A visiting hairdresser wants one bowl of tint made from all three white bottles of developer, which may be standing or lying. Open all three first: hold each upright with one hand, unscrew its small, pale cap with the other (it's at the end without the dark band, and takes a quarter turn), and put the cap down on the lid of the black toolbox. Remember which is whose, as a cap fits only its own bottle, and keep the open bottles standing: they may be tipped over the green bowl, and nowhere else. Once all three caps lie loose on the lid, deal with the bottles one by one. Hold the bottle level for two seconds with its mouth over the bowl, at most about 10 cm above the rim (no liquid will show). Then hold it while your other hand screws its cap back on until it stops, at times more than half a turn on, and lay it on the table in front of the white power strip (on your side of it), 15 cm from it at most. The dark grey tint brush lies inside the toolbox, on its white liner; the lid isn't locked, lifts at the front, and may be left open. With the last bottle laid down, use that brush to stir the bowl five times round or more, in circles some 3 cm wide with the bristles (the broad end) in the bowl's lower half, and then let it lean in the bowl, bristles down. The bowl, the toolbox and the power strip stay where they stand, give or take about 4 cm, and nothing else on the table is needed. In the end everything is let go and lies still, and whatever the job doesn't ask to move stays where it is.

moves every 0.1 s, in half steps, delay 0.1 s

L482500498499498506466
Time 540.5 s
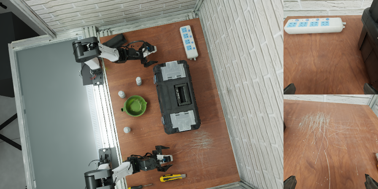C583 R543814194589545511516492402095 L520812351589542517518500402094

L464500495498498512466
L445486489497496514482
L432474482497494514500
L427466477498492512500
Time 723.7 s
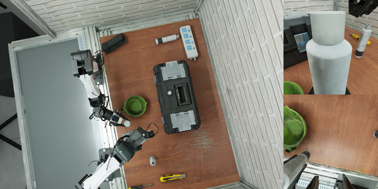C583 R492777226516597516538509408033 L479795244589521460460498408031

R527486528505490487500 L522516560510492519490
R528486532505490487500 L523512568508490518490
R531484535505490487500 L522510570510490522490
R530484531504490489500 L520510561508490518490
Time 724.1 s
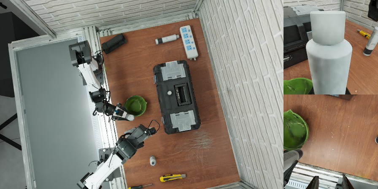C583 R495777230517597517541508409033 L483794254588530464463497407031

R532486533505490487500 L523504568508488520490
R531484535505488487500 L520506572510488522490
R528484530507490487500 L519506563508490520490
R531482535507490487500 L521494566506488520490
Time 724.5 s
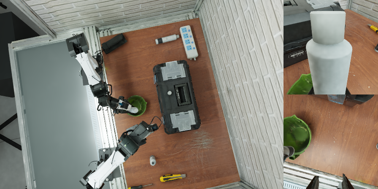C583 R498777234519597518544508411033 L487793265587539470469497405031

R533484538507488487500 L521488566504490521490
R533482538505488487500 L522486562504490521490
R534484542505488487500 L523478568502490521490
R534484542507488487500 L522478570503490523490
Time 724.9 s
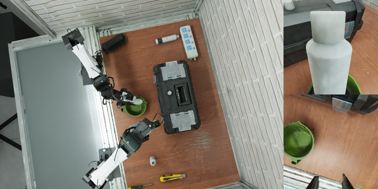C583 R501777238520596520547508412033 L490791276584548475474495404031

R536482542507488485500 L521482574503490525490
R536484542507488485500 L521480576503490525490
R538482545507488485500 L517480575505492526490
R536482544507488485500 L515480573505494526490
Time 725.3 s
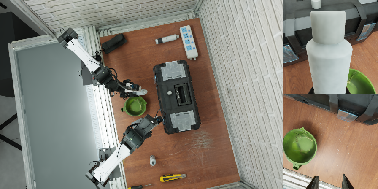C583 R505777242522595522551508414033 L495788289580558482483492402031

R537484547507488485500 L515478573505494526490
R535486546505488485500 L515478575505496526490
R536484544505488485500 L514480568505496524490
R536484542507488485500 L514482568505496524490
